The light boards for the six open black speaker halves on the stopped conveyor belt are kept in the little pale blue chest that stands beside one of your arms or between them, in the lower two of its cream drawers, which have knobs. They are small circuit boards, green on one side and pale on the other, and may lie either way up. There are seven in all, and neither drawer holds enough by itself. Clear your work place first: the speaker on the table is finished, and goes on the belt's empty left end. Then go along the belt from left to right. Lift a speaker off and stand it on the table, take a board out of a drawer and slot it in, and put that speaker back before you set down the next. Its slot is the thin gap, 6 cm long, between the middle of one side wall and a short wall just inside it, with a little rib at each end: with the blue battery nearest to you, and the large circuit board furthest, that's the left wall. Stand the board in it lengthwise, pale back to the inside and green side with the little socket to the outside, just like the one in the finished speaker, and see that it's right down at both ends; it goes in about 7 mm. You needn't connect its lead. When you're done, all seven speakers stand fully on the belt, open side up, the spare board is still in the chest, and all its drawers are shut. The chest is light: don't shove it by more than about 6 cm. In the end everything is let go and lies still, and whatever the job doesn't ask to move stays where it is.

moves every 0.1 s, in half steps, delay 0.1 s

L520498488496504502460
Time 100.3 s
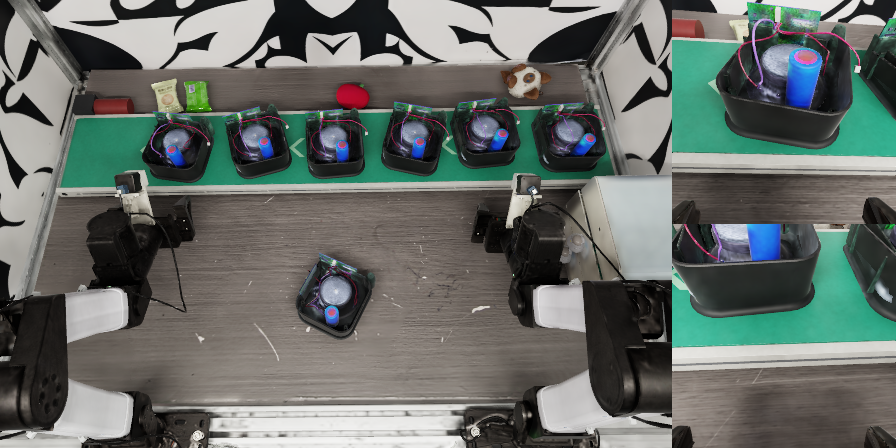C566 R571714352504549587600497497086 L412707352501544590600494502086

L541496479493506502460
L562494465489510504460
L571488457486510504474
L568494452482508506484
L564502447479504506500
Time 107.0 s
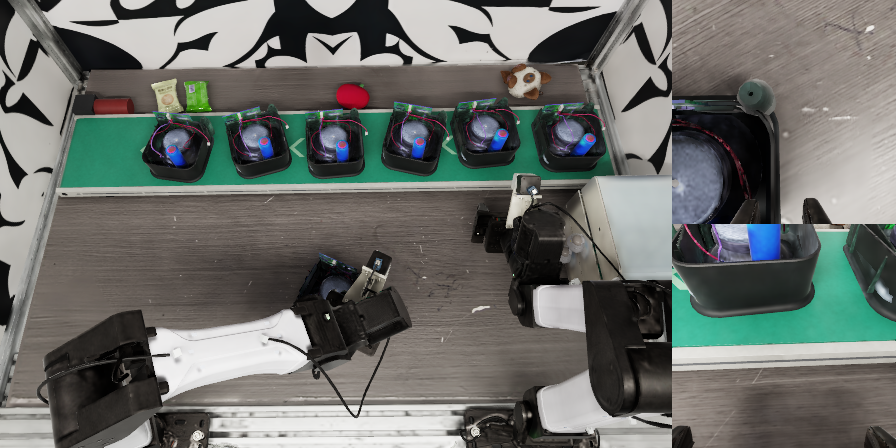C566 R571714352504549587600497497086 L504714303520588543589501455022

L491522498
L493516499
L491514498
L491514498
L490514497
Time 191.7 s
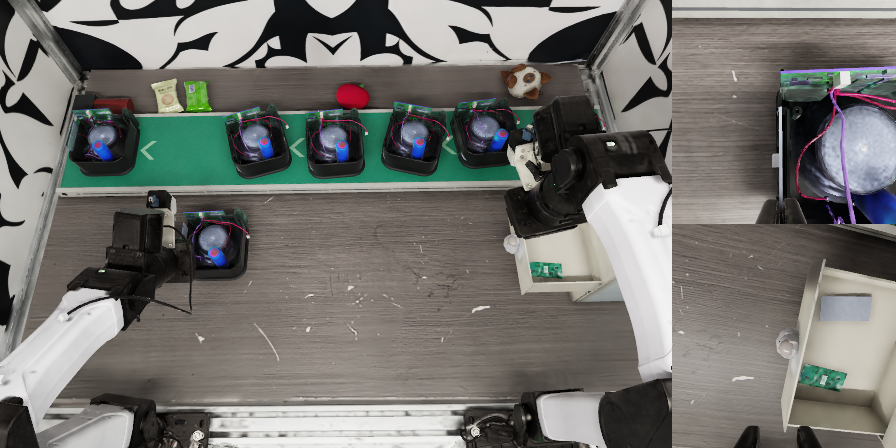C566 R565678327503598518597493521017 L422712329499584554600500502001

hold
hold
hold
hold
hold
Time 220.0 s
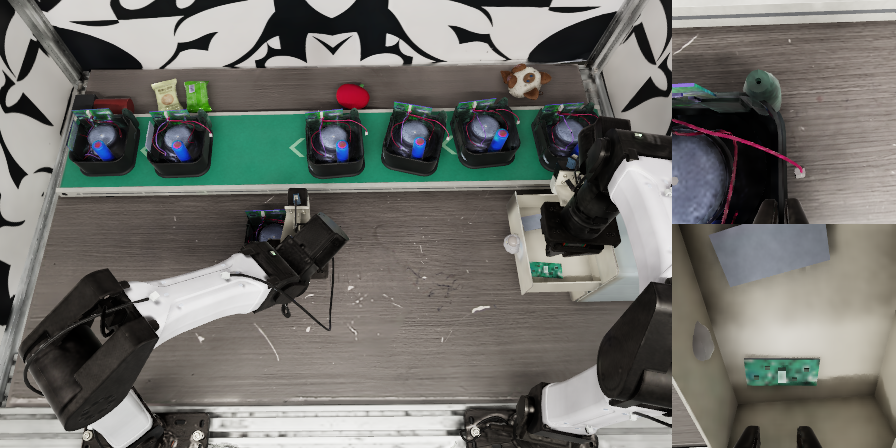C566 R582696322500600492600500494017 L476716333500582557600501498003

L498496499
L498496499
L498496499
L497496500
L498496499
L500496500
L500496500
L500496500
L500496500
L502496501
L502496501
L503496503
L503496503
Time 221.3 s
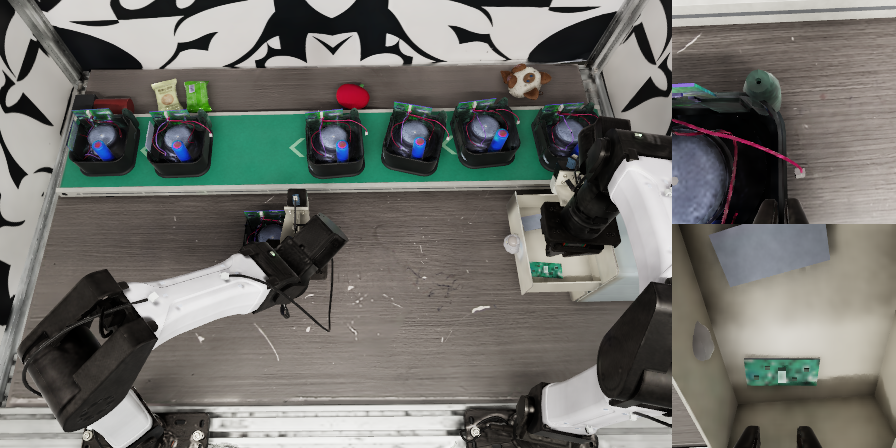C566 R582696322500600492600500494017 L476716333499582557600502498003

R498508499 L503500503
R500518497 L503504503
R499534494 L503504503501500498515
R501550493 L503504503501500498515
R501550496 L504504501501500498511
R503546500504498501500 L505512497
R503534505 L504506493493502499500
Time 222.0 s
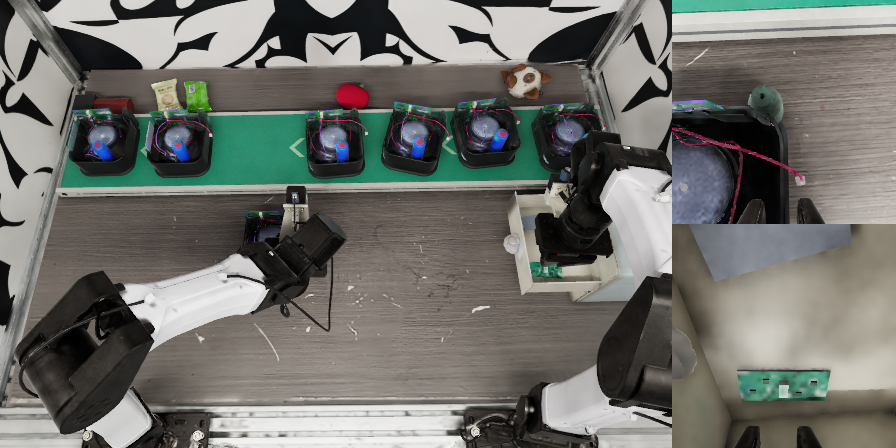C566 R582703320499599489600500494017 L476714334499580560600502499016

R503528505 L501494493493500499500
R502518504 L502476491493502499500
R500512503 L504462493494502498500
R502508501 L507454495
R502506501 L505460494
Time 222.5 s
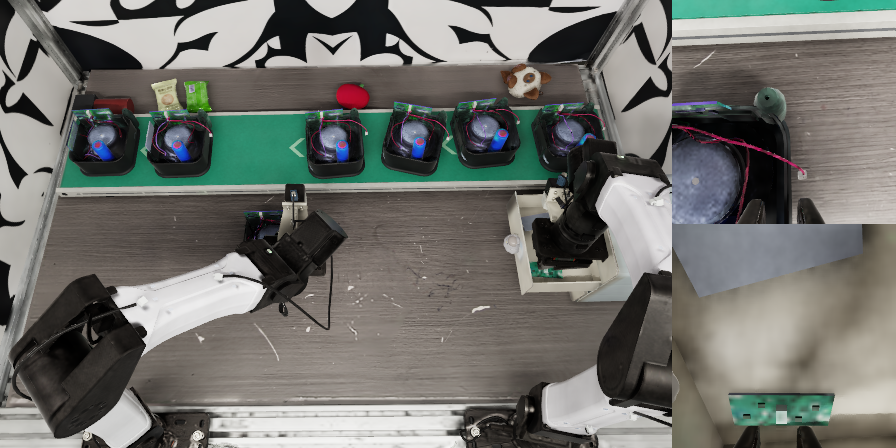C566 R582706320500600491600500494017 L475711334498580559600503499016

R500506500 L502472491493502499500
R501506498 L500480490492502501500
R500506497 L502482491492502501500
L504484493493502499500
L505482494494502498500
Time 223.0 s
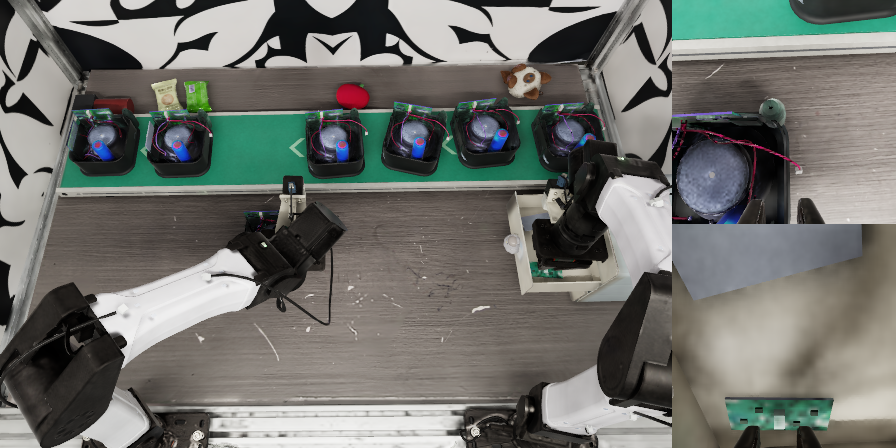C566 R583707320500600491600500495017 L475705334498581559600503499016

L505482494494502498500
L507482495
L507486495
L507492495
L505496497
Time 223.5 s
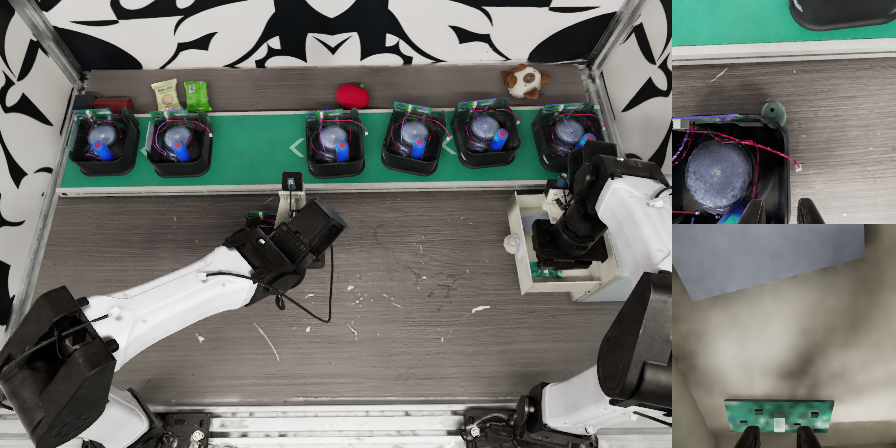C566 R583707320500600492600500495017 L475703334498581559600503499016

L507496495
L508496496
L508494496
L507496498
L504500498
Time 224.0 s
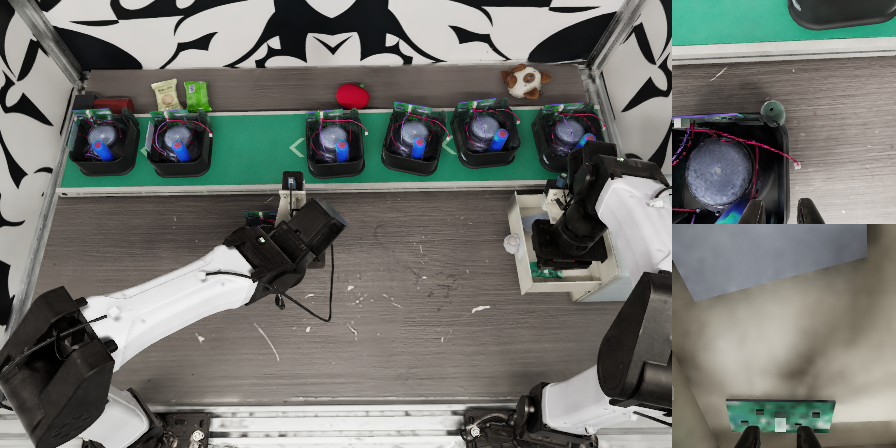C566 R582707320499600492600500495017 L475702334499581558600503498016

L501502496
hold
hold
hold
hold
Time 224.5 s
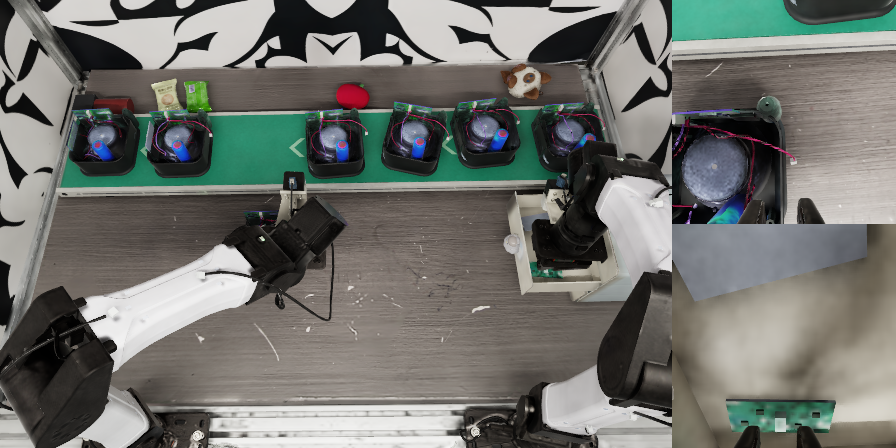C566 R582707320499600492600500495017 L476702333500582557600502498016

R500502500
R500504500
R501508498
R502510501
R502512501
R502510504
R502508504
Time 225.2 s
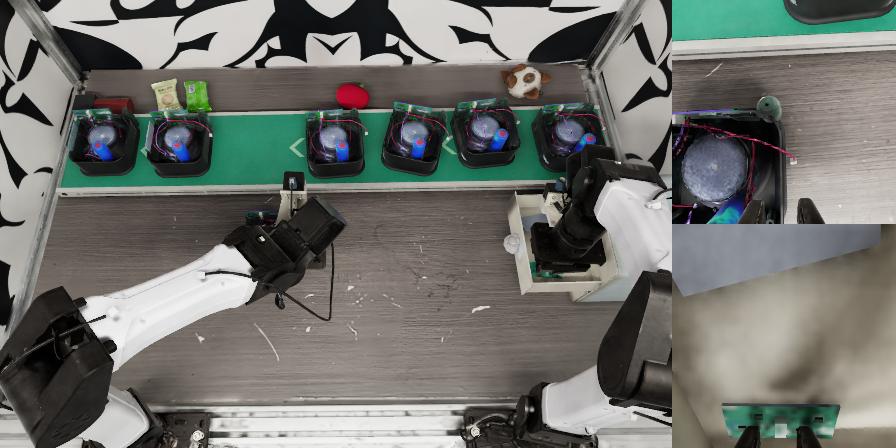C566 R582709319499600491600500495017 L476702333500582557600502498017

R501504506
R501502506
R502502504
R502502504
hold
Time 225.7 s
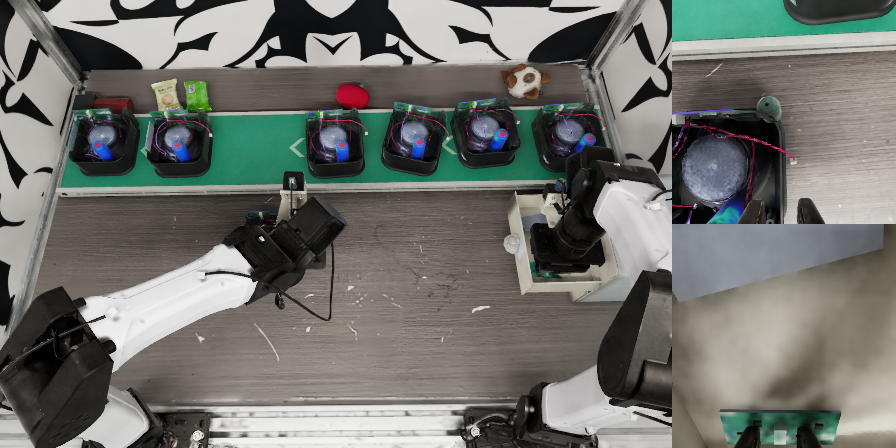C566 R582709320499600491600500495017 L476702333500582557600502498017

hold
hold
hold
hold
R500500500498500499488
R500500500498500499488
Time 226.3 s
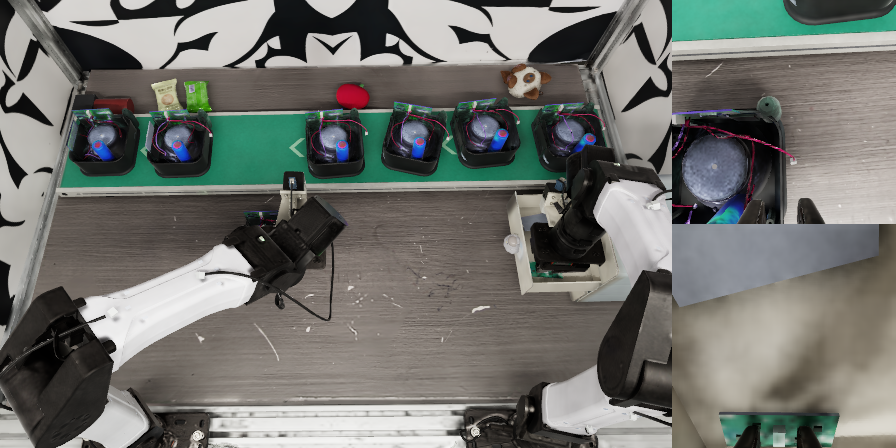C566 R583709320499600492600500495013 L476702333500582557600502498017

hold
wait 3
R500500500498500499505 L503500497503504505500
L504500493505510512500
R500486503 L510498485509520520500
R501472506 L512500476512528530500
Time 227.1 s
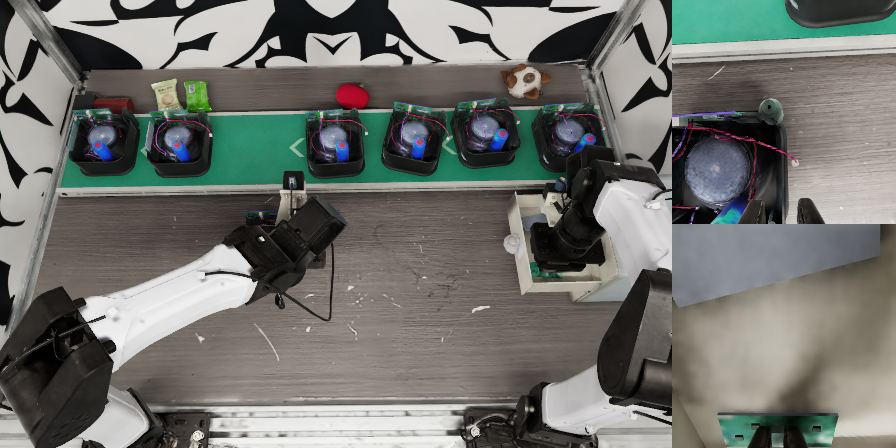C566 R583709320499600491600500495005 L476702333499581558600504497017

R500446513 L513502469514536537500
R500426516 L508506468515538541500
R484416510500500503500 L503508468516538544500
R467416496 L503506471517538545500
R467444486493498505500 L498506480513526534500
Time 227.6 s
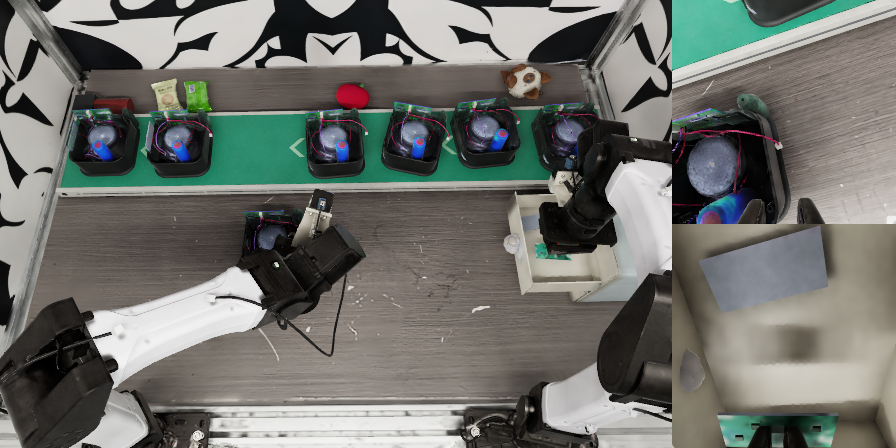C566 R583698325500600494600500495005 L480701328498576565595523477017

R448458478494498508500 L497504485512524530500
R432464473494498511500 L497504485512522530500
R415460477497496513500 L498506480510524532500
R407464475499494517500 L501508477512526533500
R408472471499494520500 L502508476512526533500
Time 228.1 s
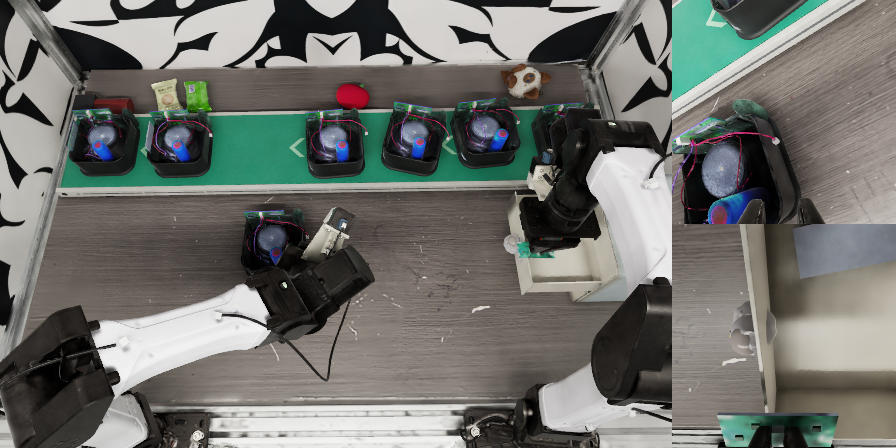C566 R572692323497599489600503501005 L482700325497570571585539465017

R407478465497494523500 L501506477512526533500
R406492460493492525500 L501504480510526532500
R407504455488492527500 L501504480512526530500
R407512452486490527500 L501506480512524530500
R431504464489494522500 L499508486510518526500
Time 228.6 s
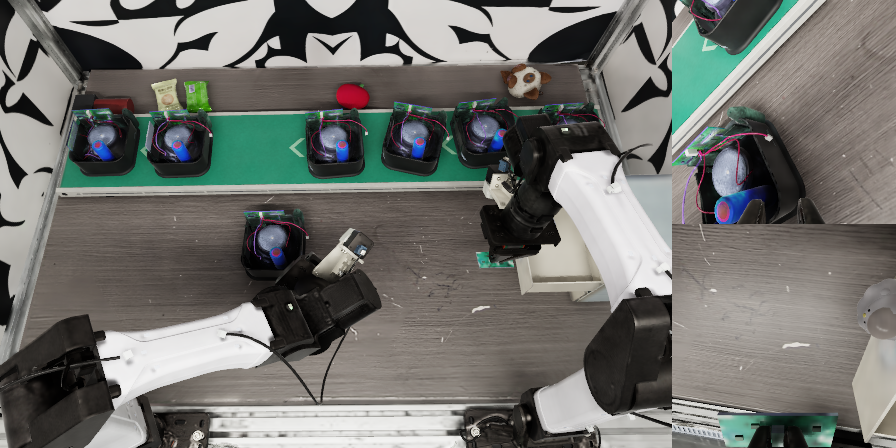C566 R555692317487598482598515509005 L484700321498565576572554456017

R428504474491496521500 L500506484510518526500
R421508479491496521500 L500508484508520528500
R405514477488492521500 L499510479510524532500
R424514482488496518500 L498510483508518525500
R425512488489498517500 L498508483508518525500
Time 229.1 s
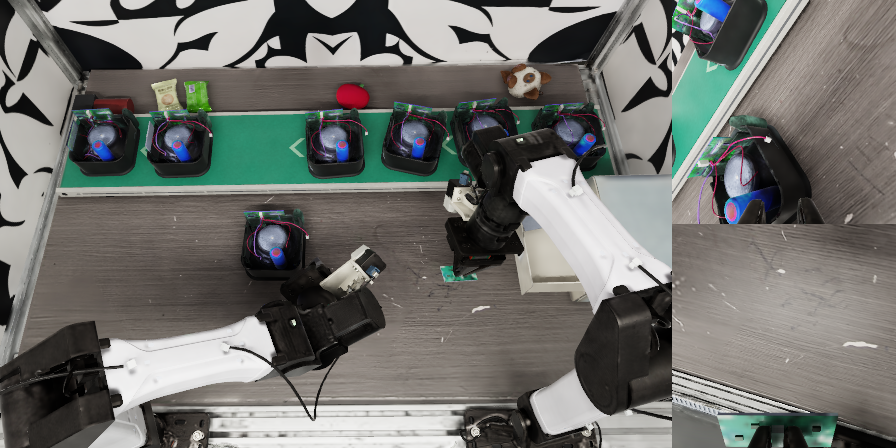C566 R541694313479594475596525515005 L486699318500561580558565451017

R421508489489498517500 L501506483510520526500
R405508490490496518500 L501506480511524527500
R421500495495498516500 L500508482509520523500
R419498501496500517500 L500506484509518523500
R413496502496500517500 L503504484511520524500
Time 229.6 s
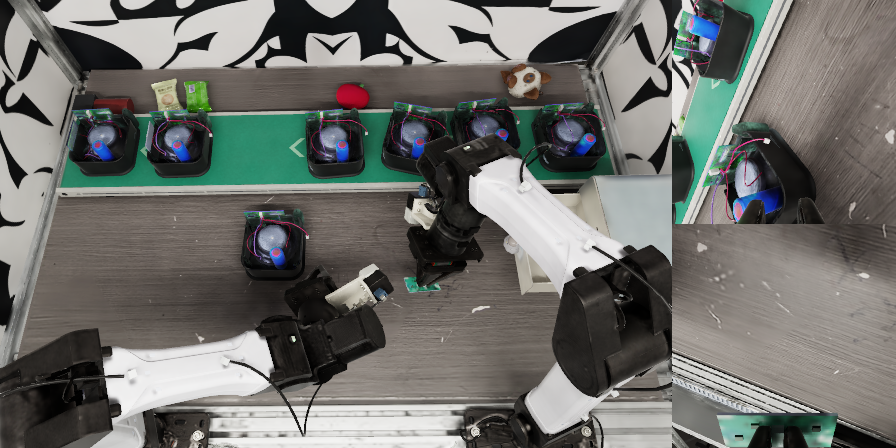C566 R527698310475591466593532518005 L488699315503557582544573448017

R399500500493498518500 L504506480512524530500
R422498498495498516500 L501508483508518525500
R429496499495500516500 L502506481511522527500
R432494498496502515500 L506504477513526531500
R445492501497502513500 L508506471515534538500
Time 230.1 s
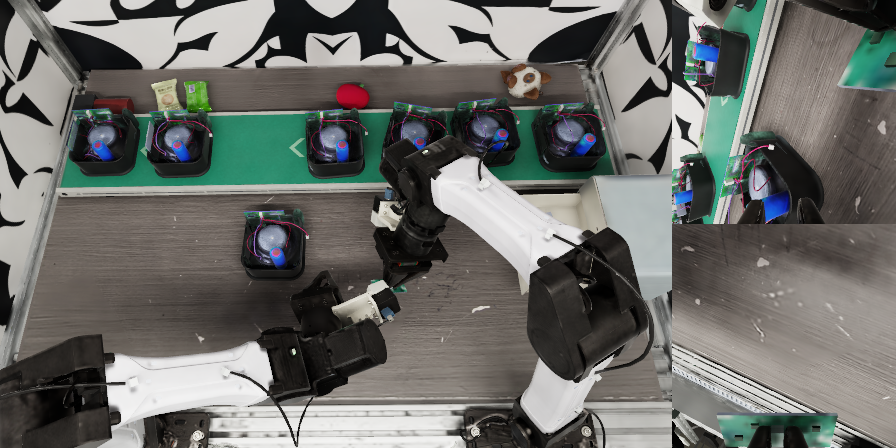C566 R514700310471588462591538519005 L490699312506553585528581448017

R457492499497502510500 L513504469517536542500
R477490499498504509500 L511502470519536544500
R485488503499504507500 L513502472520536542500
R486490501499502507500 L513502469520538542500
R487490500499502507500 L512502473517536540500
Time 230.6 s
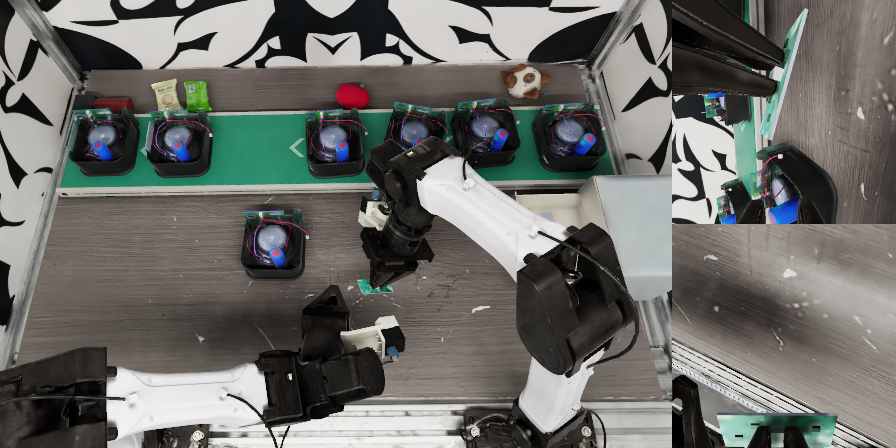C566 R509700310469587461590540519005 L493699306515547587497588453017

R489490501501500506500 L509500479513528531500
R493494499 L508502484513522526500
R494494501 L507504482513522526500
R497498497 L504508480513522526500
L504508483509520523500
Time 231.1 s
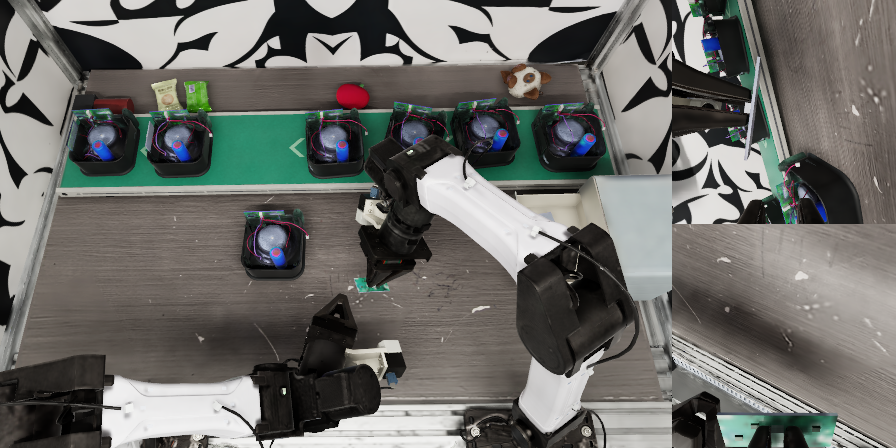C566 R508700310467586461589542518005 L495698302522543587476589462017

L503506484509518520500
L505506484509518520500
L501508486507514516500
L499510489505510512500
L497510495504506508500
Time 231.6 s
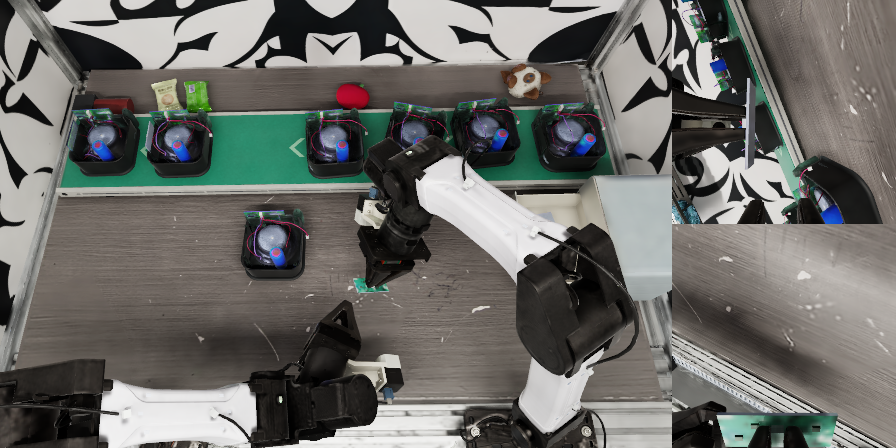C566 R508699310467586461589543518005 L497698300526542587463588469017

L494510495502504507500
L495510493501502506500
L494510495
L495510496
L494508498
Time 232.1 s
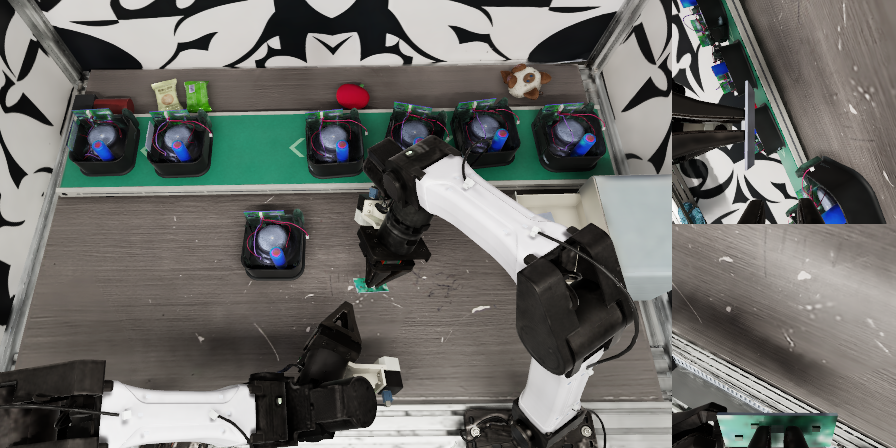C566 R508699310467586461589543518005 L497698299527542587461587470017

L497506497
hold
hold
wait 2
L505494504500500500508
L511484506498500499507
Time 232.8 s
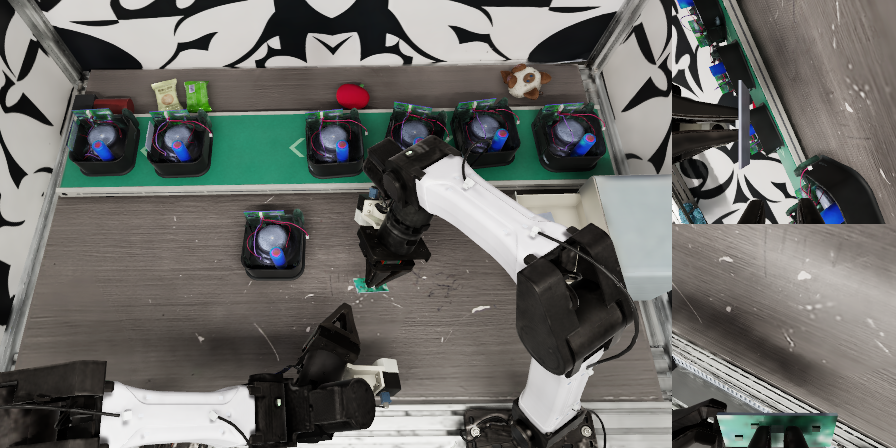C566 R508699310467586461589543518005 L496699299527542587460587470018

L520472511498500496500
L533458514498500493500
L534460515499500492500
L526472519498500493500
L518494520
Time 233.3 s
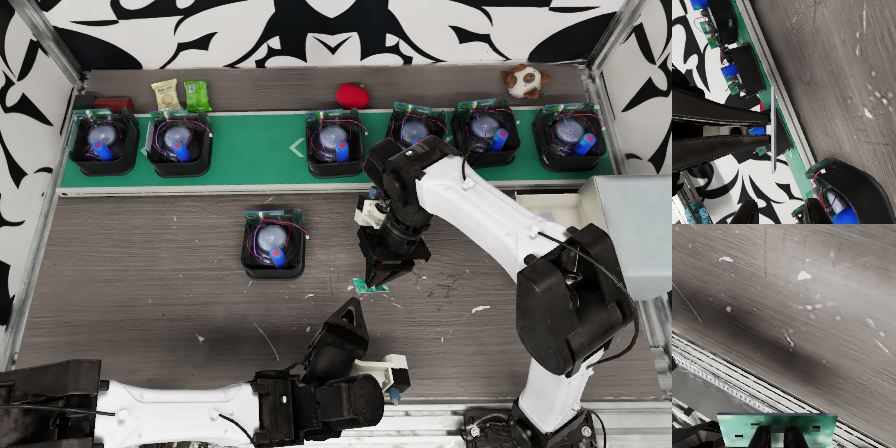C566 R508699310467586461589543518005 L499694300527541587462588471023

L516504521
L521506522
L523508522
L525506520497504495500
L524504517497504495500
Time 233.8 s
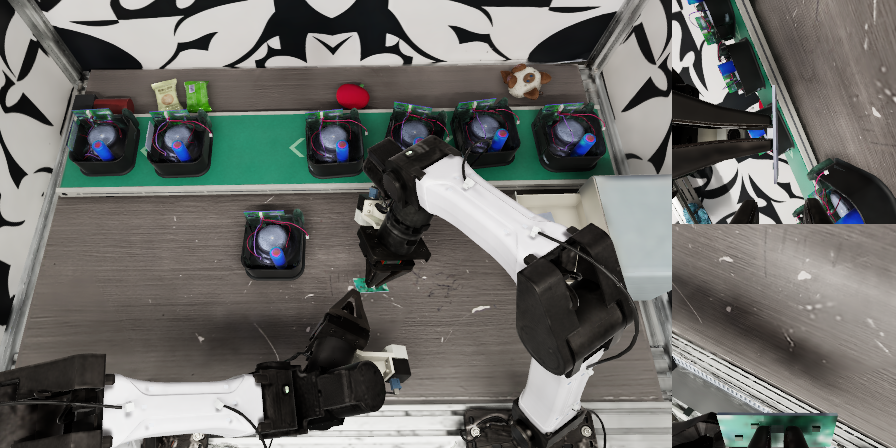C566 R508699310467586461589543518005 L499695303526541587461587470023

L523504516497504495500
L523506516497504495500
L521504515497504495500
L520502511498504496500
L519500508498502496500
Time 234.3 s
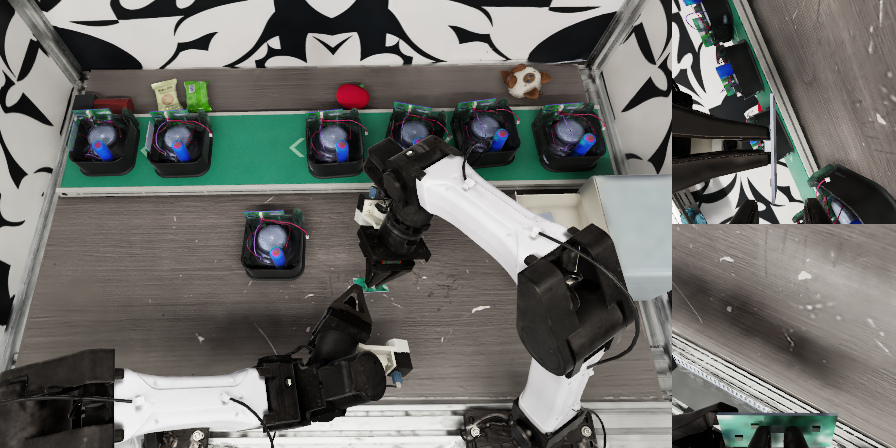C566 R508699310467586461589543518005 L500696306526542587461587470023

L519500505
L516500505
L517498504497502495500
L515496504498502493500
L512496505
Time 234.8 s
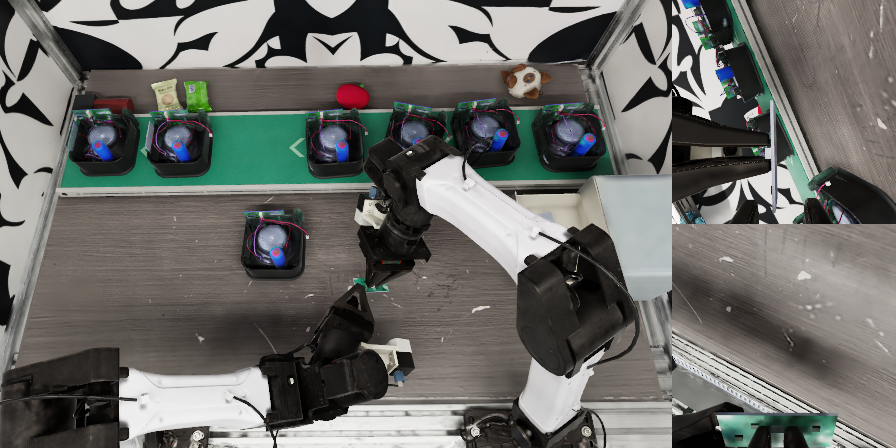C566 R508699310467586461589543518005 L501697306527542587461587470023

L506498502
hold
hold
hold
hold
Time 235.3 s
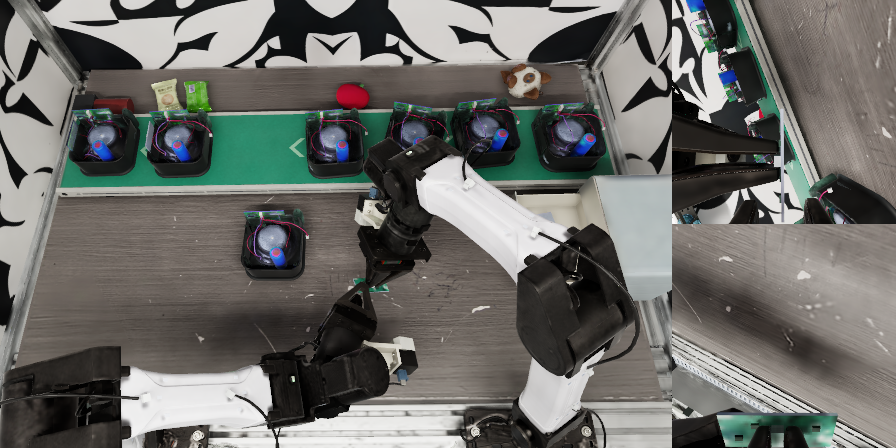C566 R508699310467586461589542518005 L503696306528542586463588469023

hold
L499502502
L500502503
L499504504
L499504504
L499504504
hold
L498504499500500503477
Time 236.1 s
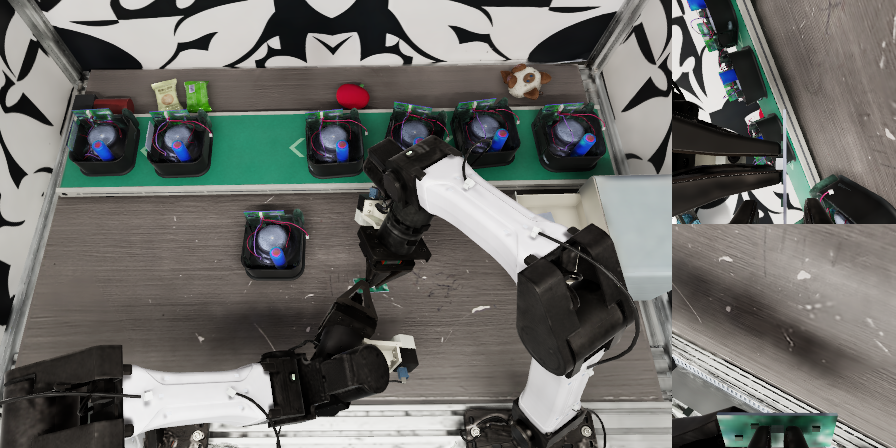C566 R508699310467586461589542518006 L503696307528541587464588469023

L498504499500500503477
L498504499500500503492
hold
hold
hold
R500500500499500502514
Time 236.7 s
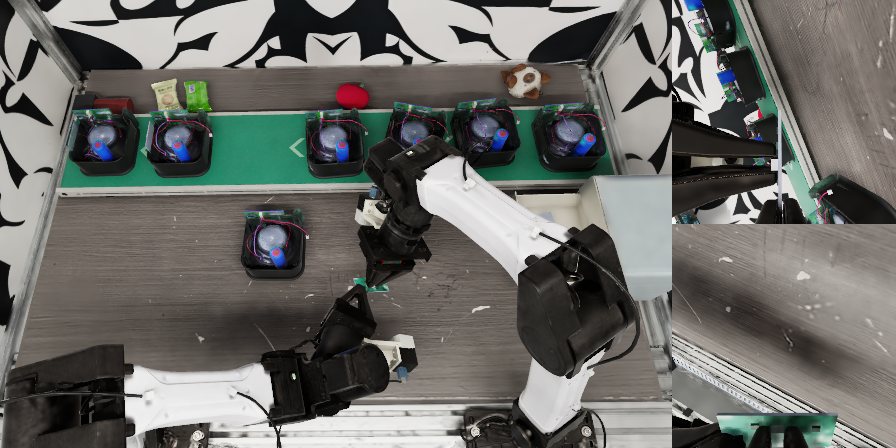C566 R508699310467586461589542518005 L503697307528542586463588469001

R500500500499500502512
R500500500499500502508
hold
R503492503 L498498499
R505484507
R511470515 L491496498497494495500
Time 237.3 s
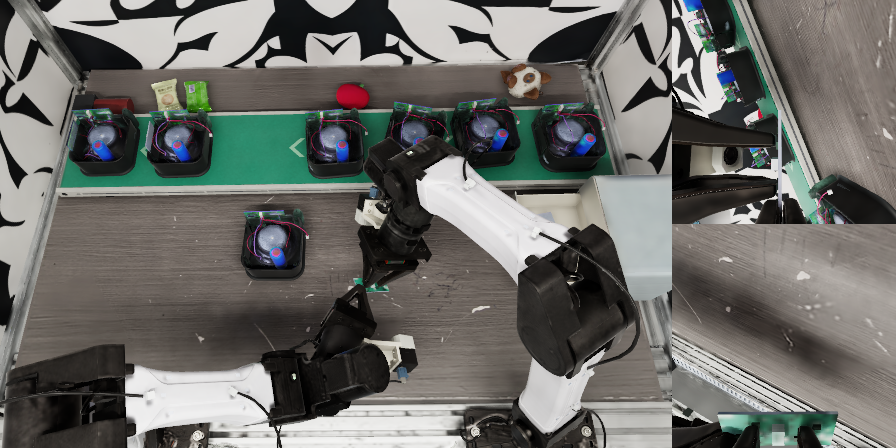C566 R508699310467586461589542518017 L503697307528542586463588469001

R515456520 L483496499495488491500
R515456523 L467494499490476481500
R516466515 L456490497485468475500
R512480505 L447486495483462468500
R509490502 L440482495481458464500
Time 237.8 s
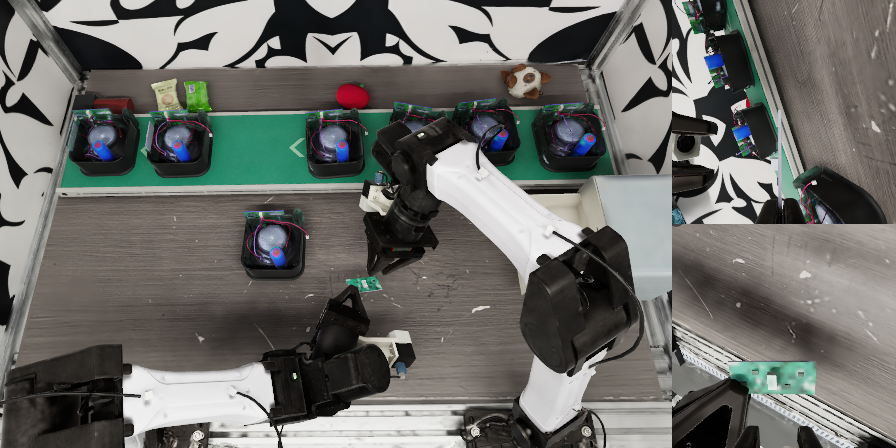C566 R510693313466586462588543519017 L499698307522545587472588462001

R506498502 L437484495481454464500
R503500505 L434488495479454465500
R504500508 L431490495479454465500
R502500507 L426490496479452465500
R502502507 L426490496479452465500
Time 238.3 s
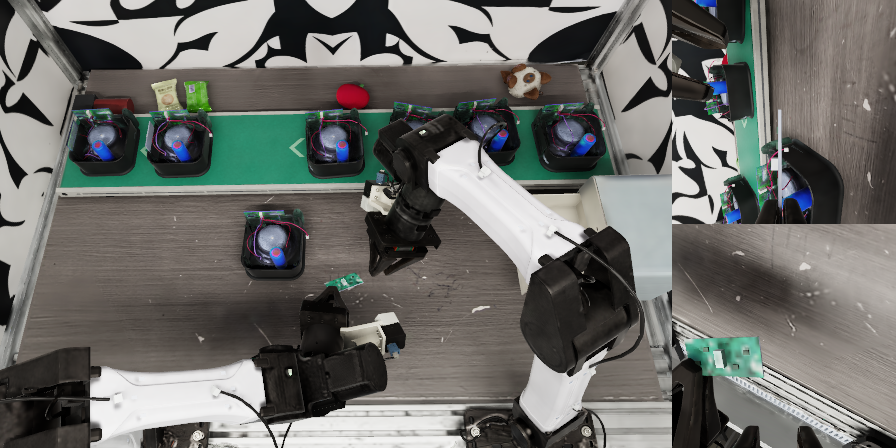C566 R510691312466586461588543519017 L491696306510551585502586449001

R502504504 L427490494477452465500
R500506503 L422490498477454465500
R499504502 L413490502474454466500
L404488510474454468500
L401486514474456468500
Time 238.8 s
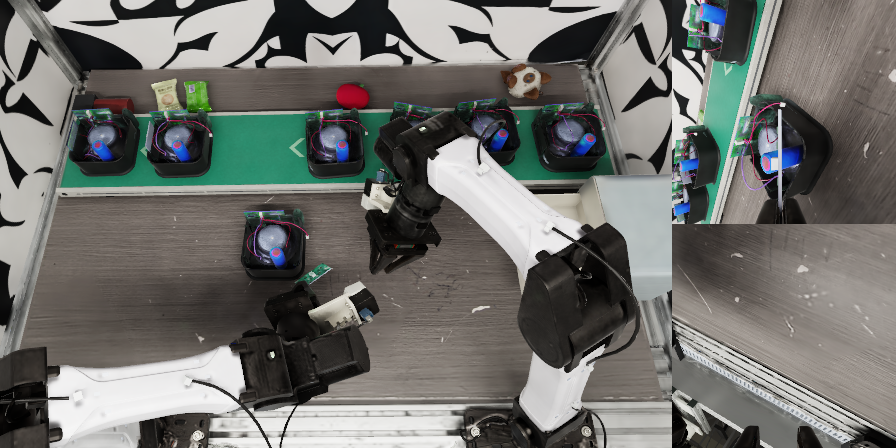C566 R510692313466586461588543519017 L479693308498559581536576445001

L427494507478470479500
L435500506478470479500
L440506507474470478500
L435506514472464474500
L439498515473462470500
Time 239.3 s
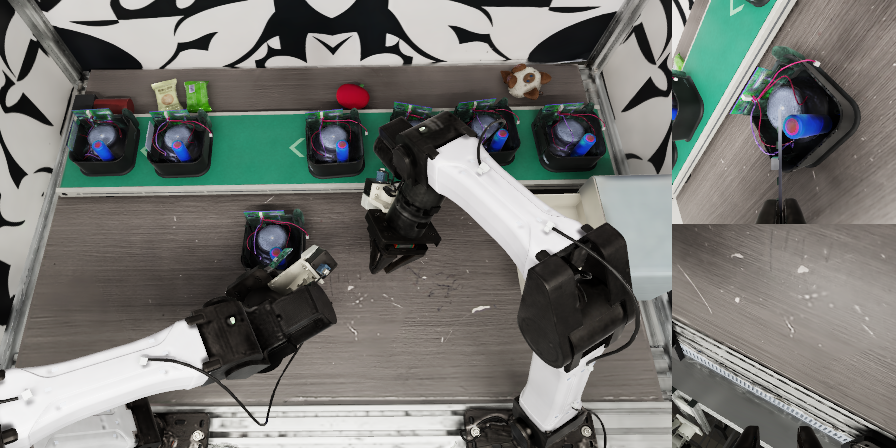C566 R510692313466586461588543519017 L465692314490569572559562449001

L453500513474462466500
L460508514474462466500
L467514515474462466500
L476520514474462466500
L480526515474462466500
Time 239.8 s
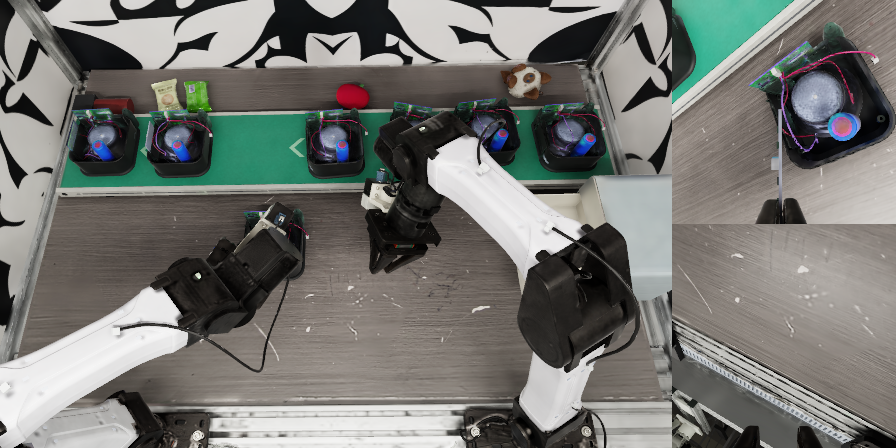C566 R510692313466586461588543519017 L456691321488579560583542462001

L481530513474462466500
L480528515474460466500
L483524517475460464500
L486522517475460464500
L487522513475462464500
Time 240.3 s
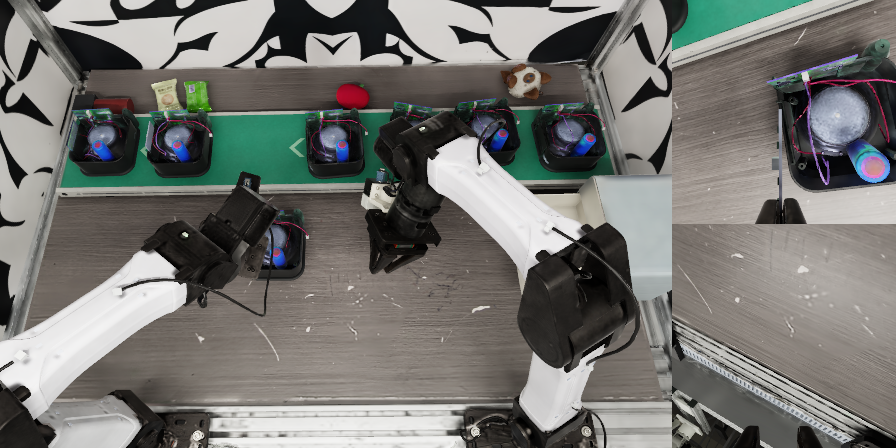C566 R510692313466586461588543519017 L451696328490588547596520482001

L493518502480474474500
L497522495484482479500
L500524490486488483500
L498526493487488487500
L495528493489490488500
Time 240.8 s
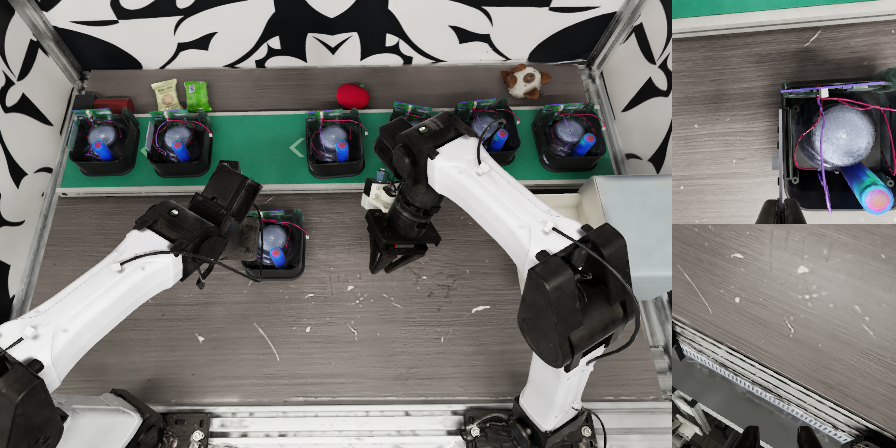C566 R510692313466586461588543519017 L449698331496592540600506496001

L498528490491492492500
L496528486491494495500
L496534483490496497500
L494534482490498497500
L494528482491498498500
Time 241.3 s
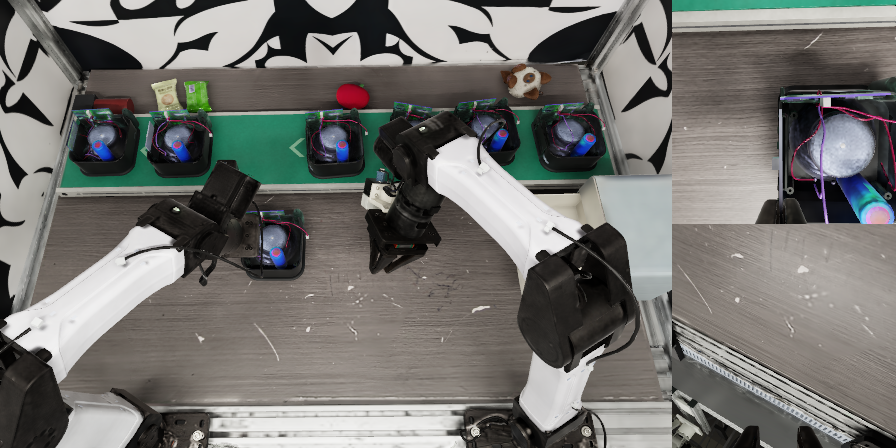C566 R510692313466586461588543519017 L450701332498592539600502500001

L493522484491498498500
L493518484491498498500
L492518481490498500500
L492518481490498500500
L491518480490498500500
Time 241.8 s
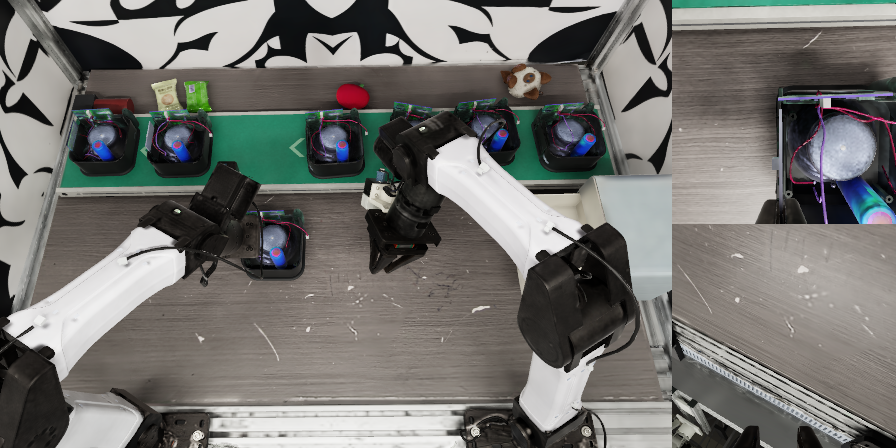C566 R510692313466586461588543519017 L450702332499592539600501500001

L491516482492498501500
L493512486493498502500
L498506490
L498502493
L498500496
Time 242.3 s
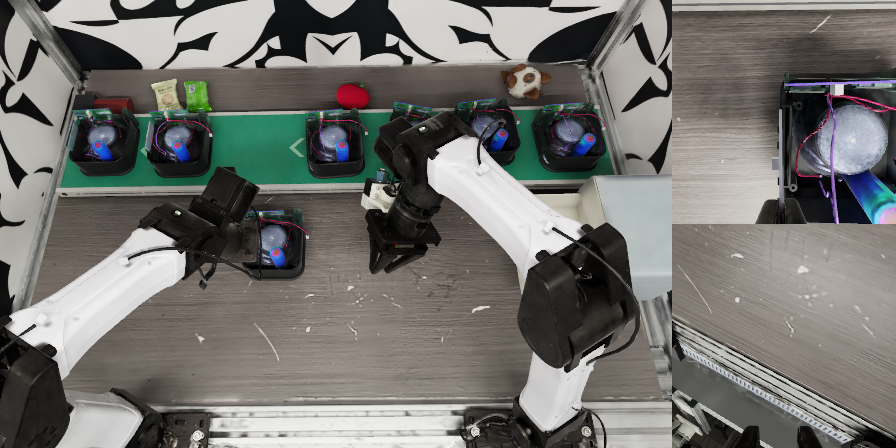C566 R510692313466586461588543519017 L449704330498593536600501501001

hold
hold
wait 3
L502504504501502498500
L502510507500504497500
L502512507
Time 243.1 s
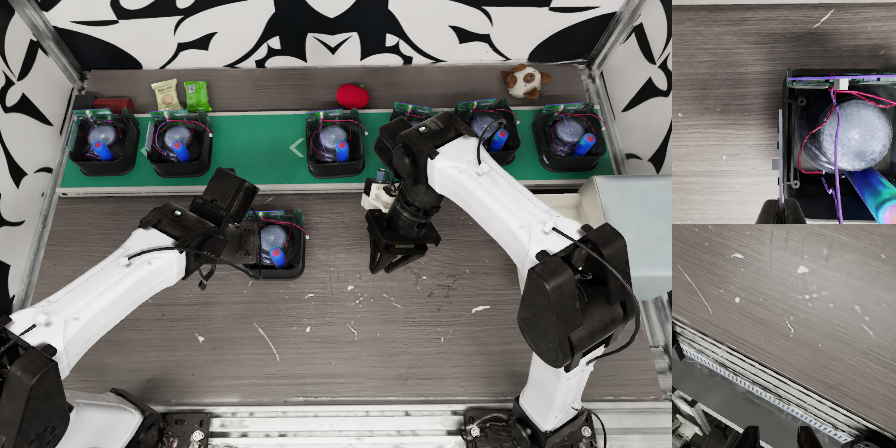C566 R510692313466586461588543519017 L449704330498594535600502501001

L502514507
L502514507
L502512507
L502512507
L502508507
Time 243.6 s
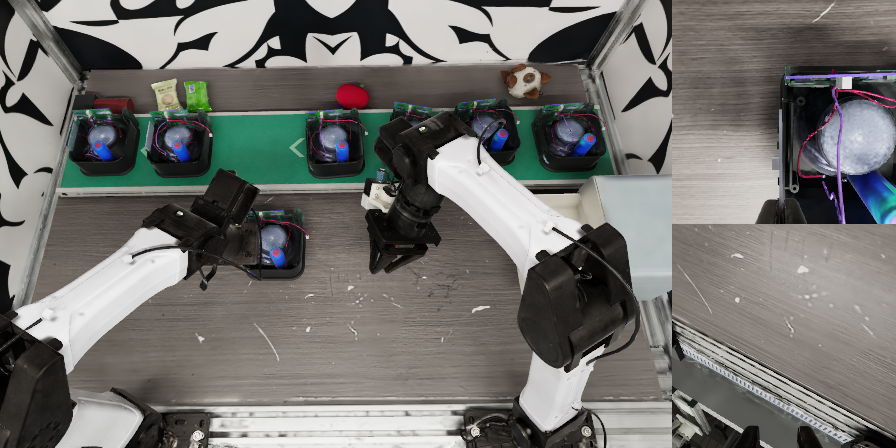C566 R510692313466586461588543519017 L449707330499594534600501501001

L501504506
L501502506
L501504506
L501502506
L500502503
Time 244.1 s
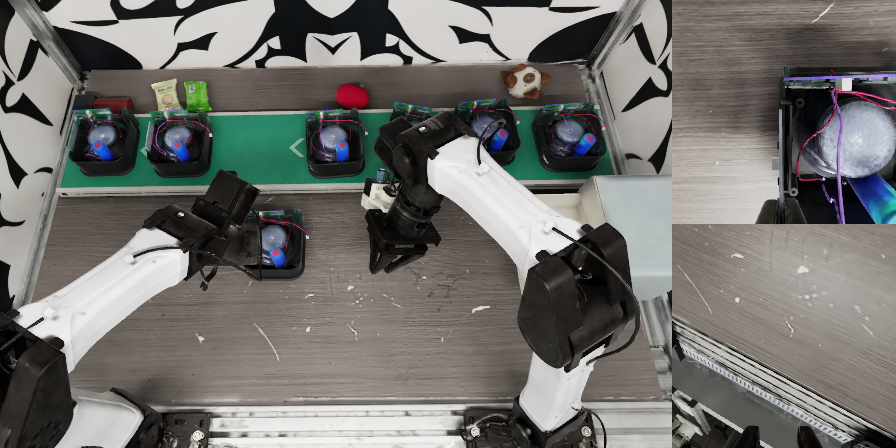C566 R510692313466586461588543519017 L449707330499594534600501500001

hold
hold
hold
hold
hold
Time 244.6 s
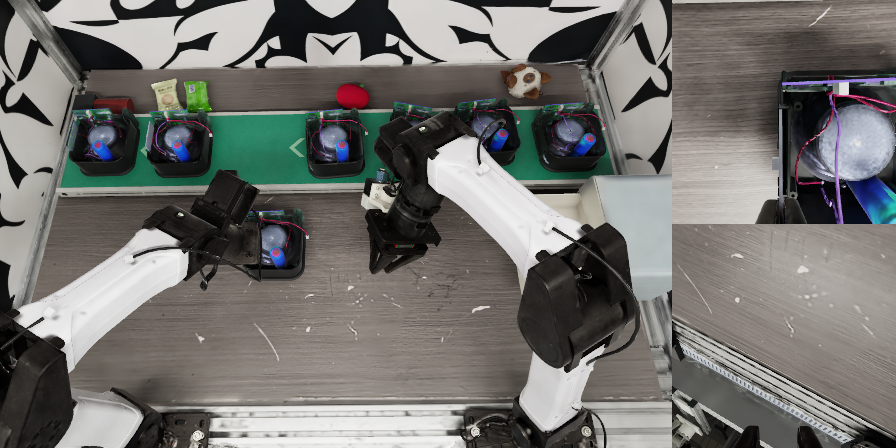C566 R510692313466586461588543519017 L449707331500594535600500499001

L501502498
L503504500
L506504499500502500500
L508506499
L510506498
L510506498
L508506496
L505506497
L506502499
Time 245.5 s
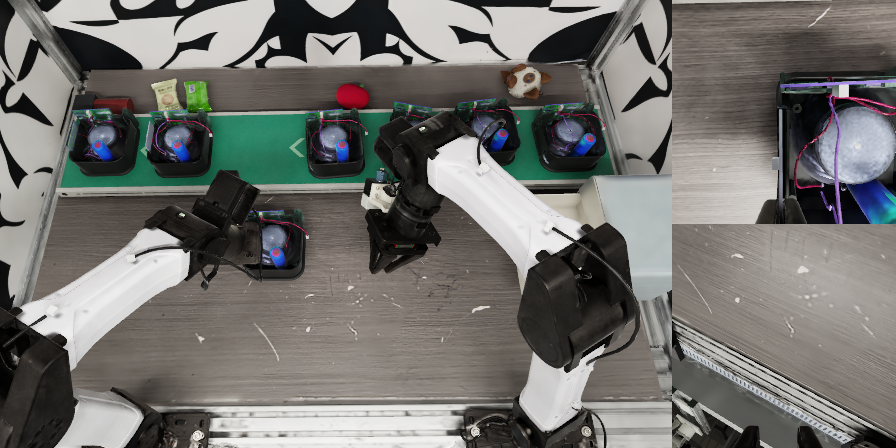C566 R510692313466586461588543519017 L449708331500594535600500499001

L506500499
L503500503
L500502503
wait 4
L502500504503500500500
L501500506
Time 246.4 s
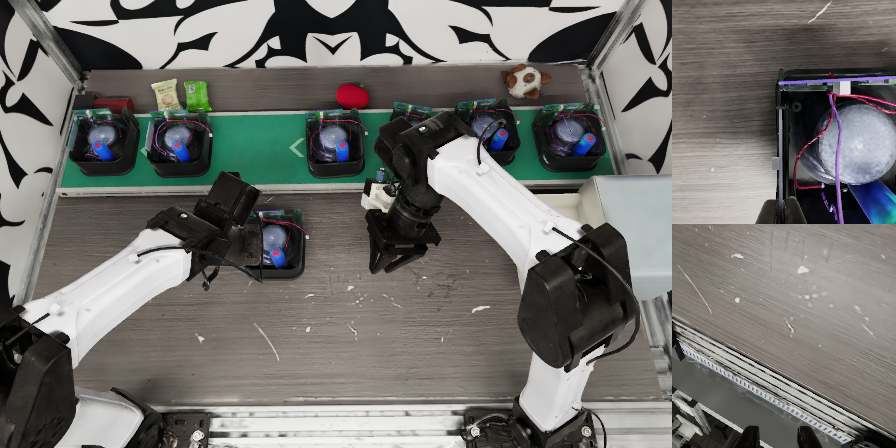C566 R510692313466586461588543519017 L450709331500594535600500499001

L501500506
L499502507504500501500
L502502504506500499500
L500504503507500501500
L498506499507500501500
